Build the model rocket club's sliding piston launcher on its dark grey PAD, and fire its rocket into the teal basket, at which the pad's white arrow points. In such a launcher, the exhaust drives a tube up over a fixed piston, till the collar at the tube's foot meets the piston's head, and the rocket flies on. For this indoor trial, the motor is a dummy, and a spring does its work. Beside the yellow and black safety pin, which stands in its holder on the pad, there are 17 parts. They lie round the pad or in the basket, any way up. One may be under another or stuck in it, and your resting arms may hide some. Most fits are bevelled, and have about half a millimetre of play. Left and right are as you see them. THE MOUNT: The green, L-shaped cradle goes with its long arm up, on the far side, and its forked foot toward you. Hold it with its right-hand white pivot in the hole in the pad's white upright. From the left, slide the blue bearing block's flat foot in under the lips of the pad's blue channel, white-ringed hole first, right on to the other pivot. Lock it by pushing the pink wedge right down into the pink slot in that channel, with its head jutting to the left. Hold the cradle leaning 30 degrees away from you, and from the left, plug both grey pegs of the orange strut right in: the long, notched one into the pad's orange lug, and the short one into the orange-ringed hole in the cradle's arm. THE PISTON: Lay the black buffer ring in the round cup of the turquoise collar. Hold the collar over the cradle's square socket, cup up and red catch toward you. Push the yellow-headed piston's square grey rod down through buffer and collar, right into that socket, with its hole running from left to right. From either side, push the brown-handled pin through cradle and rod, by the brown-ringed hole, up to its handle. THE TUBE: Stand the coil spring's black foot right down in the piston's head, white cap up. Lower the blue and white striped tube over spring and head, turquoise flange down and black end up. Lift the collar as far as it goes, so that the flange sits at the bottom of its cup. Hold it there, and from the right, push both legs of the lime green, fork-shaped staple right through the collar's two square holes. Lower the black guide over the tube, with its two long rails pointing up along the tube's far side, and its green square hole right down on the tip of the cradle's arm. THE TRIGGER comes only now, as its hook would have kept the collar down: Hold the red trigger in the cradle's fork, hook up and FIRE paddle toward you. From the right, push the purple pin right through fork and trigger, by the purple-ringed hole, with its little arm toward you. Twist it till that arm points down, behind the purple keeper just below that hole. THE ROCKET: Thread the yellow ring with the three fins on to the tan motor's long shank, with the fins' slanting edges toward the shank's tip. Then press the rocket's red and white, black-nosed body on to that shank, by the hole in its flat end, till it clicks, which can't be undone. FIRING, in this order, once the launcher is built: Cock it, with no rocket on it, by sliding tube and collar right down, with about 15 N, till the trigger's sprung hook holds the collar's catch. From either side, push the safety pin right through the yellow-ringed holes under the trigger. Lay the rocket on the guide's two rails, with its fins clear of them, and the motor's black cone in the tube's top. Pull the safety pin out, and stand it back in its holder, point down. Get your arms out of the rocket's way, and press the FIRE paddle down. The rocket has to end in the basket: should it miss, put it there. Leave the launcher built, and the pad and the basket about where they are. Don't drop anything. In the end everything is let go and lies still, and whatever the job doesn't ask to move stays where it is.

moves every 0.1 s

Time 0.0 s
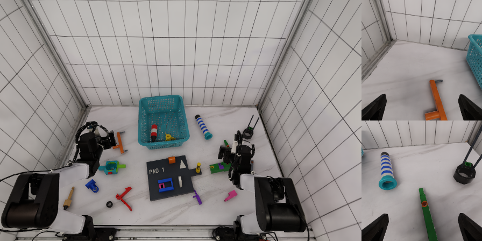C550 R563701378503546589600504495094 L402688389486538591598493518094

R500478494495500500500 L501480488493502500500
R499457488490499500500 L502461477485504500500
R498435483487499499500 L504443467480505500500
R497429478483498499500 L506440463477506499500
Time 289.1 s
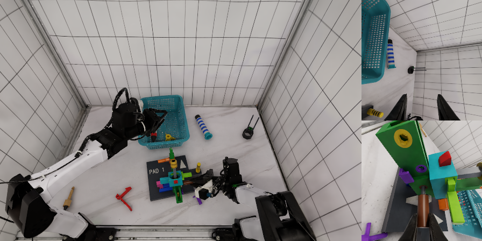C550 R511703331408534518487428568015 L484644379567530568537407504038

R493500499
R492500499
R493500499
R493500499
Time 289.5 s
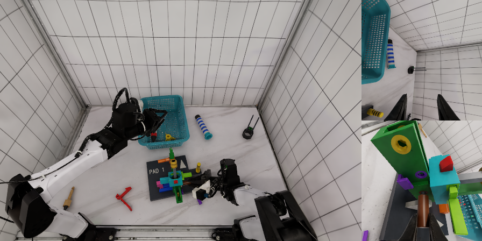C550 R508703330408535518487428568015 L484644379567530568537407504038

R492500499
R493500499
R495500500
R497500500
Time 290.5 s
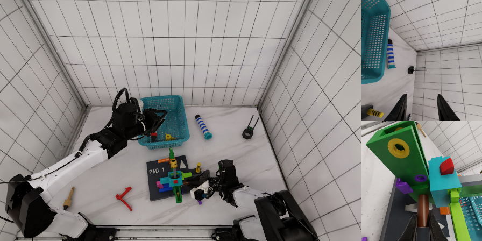C550 R507703330408535519488429569015 L484644379567530568537407504038

R498500500500500500514
R499500499500500500514
R513495497500500500511
R529491496
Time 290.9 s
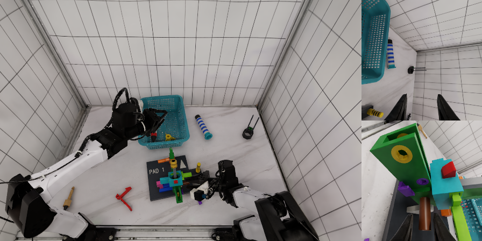C550 R508702330408535519488429569027 L484644379567530568537407504038

R538488500497505499500
R538488501493506500500
R531491503487509501506
R527494506484513502506
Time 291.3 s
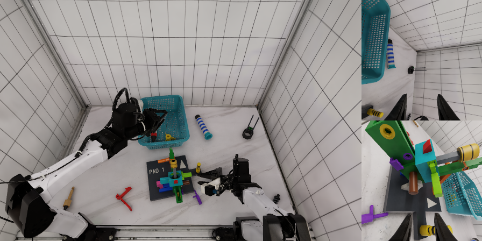C550 R520698333412537529496432573031 L484644379567530568537407504038

R524494508483515503506
R525491513483518503500
R528492517483521503500
R529494518483523502500
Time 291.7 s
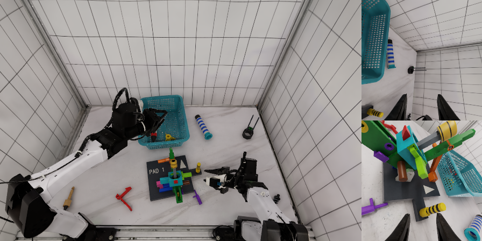C550 R526697336416539538509442581035 L484644379567530568537407504038

R531498516483524502500
R532500516483525502500
R534501515484525502506
R535501514484526502506
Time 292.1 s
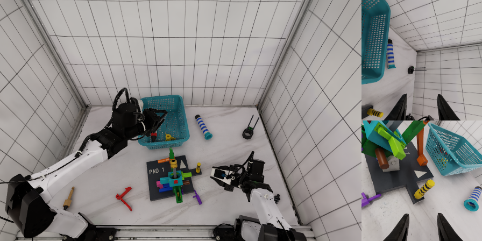C550 R536697341427546551533457584039 L484644379567530568537407504038

R536501512485526502505
R537502511486526502500
R537503509486526502500
R538503508486526502500
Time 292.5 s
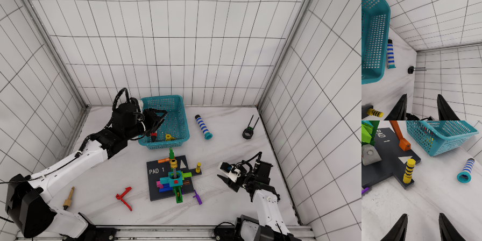C550 R546699344441553561554470579042 L484644379567530568537407504038

R538503506487526502500
R539503504488526502500
R539503501488526502500
R539503500488526502500
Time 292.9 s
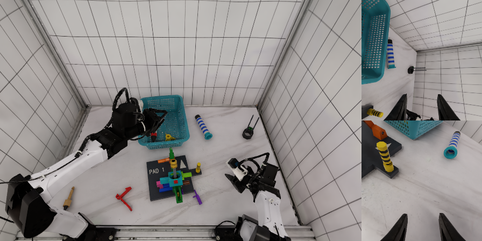C550 R556702344456560567573481565042 L484644379567530568537407504038

R539503498489527502500
R539503497489527502500
R539503494490527502500
R538504492490527503500
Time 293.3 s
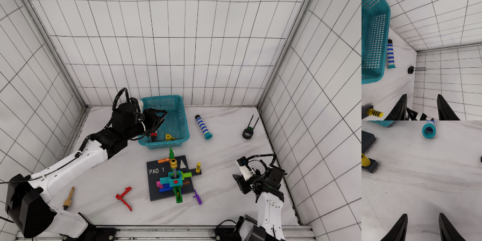C550 R566704343472566569588489546042 L484644379567530568537407504038

R538504490490527503500
R537504489490527503500
R537504486491528503500
R537502485491528502500
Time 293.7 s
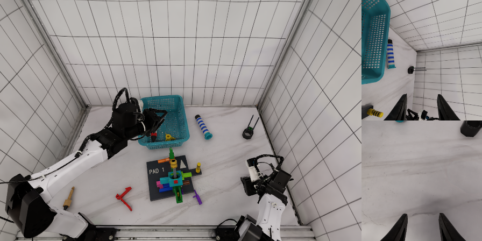C550 R576707340488573568598496522042 L484644379567530568537407504038

R537502483492528502500
R535503482492528503500
R534502480492528503500
R533502479493528502500
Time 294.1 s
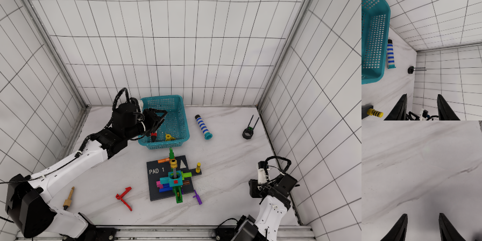C550 R584709335501577563600500498042 L484644379567530568537407504038

R532501477493528502500
R532501476493528502500
R530501473493528502500
R529500472493528502500
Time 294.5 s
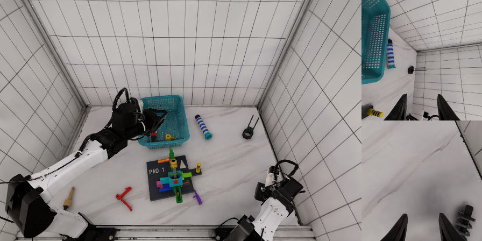C550 R592711329515582555596502471042 L484644379567530568537407504038

R521498480496520500500
R519497481496519500500
R518497482497518500500
R518497480496518500500
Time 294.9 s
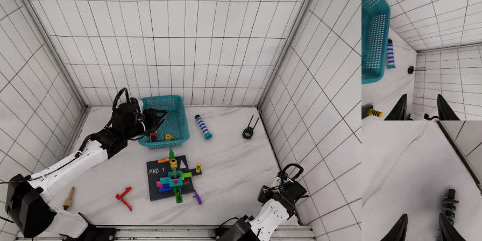C550 R598712322524585547587502451042 L484644379567530568537407504038

R515497485497514500500
R513496487497511499500
R512495488498510499500
R512495488498511499500
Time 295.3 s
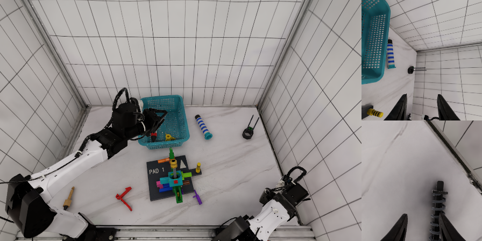C550 R600712319527586542582502443042 L484644379567530568537407504038

R512494489498510499500
R512494489498510498500
R512494489498510498500
R512494490499509498500
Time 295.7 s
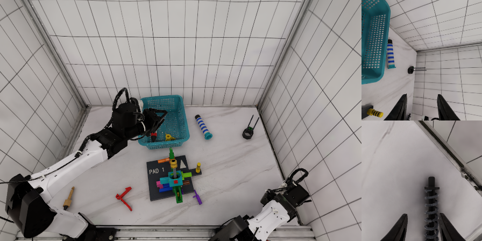C550 R601713316530587538576502435042 L484644379567530568537407504038

R510494492499506498500
R508494494499504498500
R507494497499503498500
R506494497500502498500
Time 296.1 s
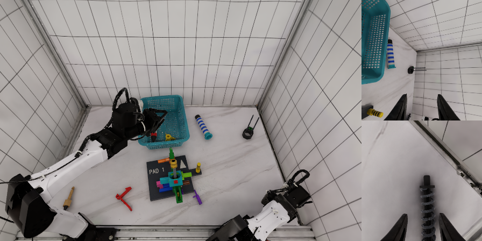C550 R602713315531588537574501433042 L484644379567530568537407504038

R507493498
R507493498
R505494499
R504495499
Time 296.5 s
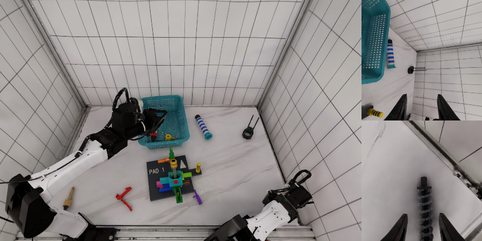C550 R603712315533587536573501432042 L484644379567530568537407504038

R502497499
hold
hold
hold
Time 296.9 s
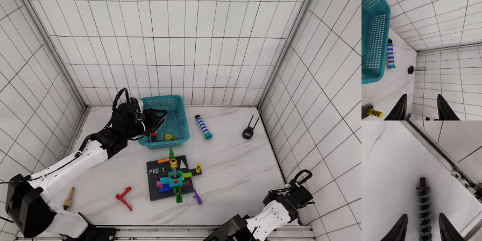C550 R603711315533587536573501432042 L484644379567530568537407504038

hold
R504508503499497500500
R507514505499496500500
R509518507500494499500
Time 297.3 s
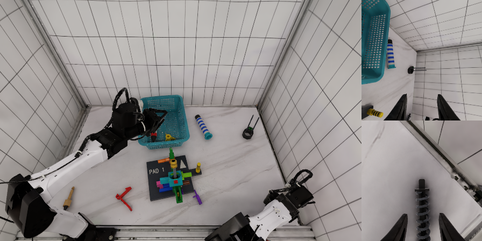C550 R604712315533587536574499433042 L484644379567530568537407504038

R506516506501495500500
R503514507502496499500
R502511509503497499500
R500514508502498500500
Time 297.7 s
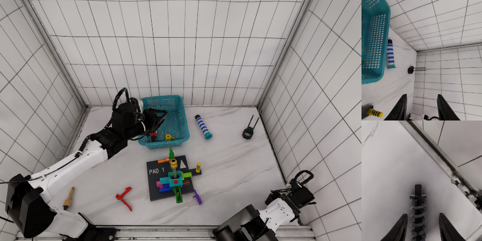C550 R607716316533587536576498435042 L484644379567530568537407504038

R499515507
R498513506
R498512507
R498513506
